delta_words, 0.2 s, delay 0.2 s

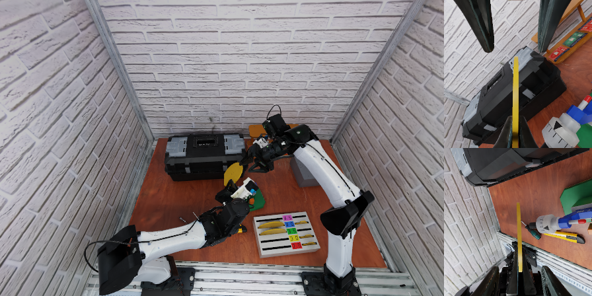R 86 600 425, -67 74 2, 73 66 -18, 44. L 26 652 382, 6 19 98, 71 69 -17, 4. Camera 894, -1 76 65, 100 2 0

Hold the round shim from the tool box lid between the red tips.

R left 13 down 17 tipaway 0 open 1 L close 4
